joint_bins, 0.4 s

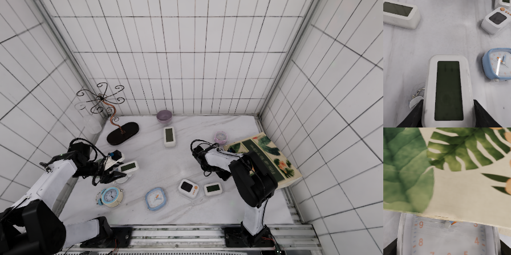R joints 32 109 64 -56 45 95, 303 -253 48, 27 -67 -69, -86 -49 14, 87. L joints 19 76 52 -61 44 81, 249 267 135, 28 -64 -71, -91 -42 2, 54. Camera -54 -59 800, 65 0 -76, 0 -100 0

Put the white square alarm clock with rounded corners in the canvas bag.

122 128 126 134 129 120 255 117 123 122 140 127 111 136
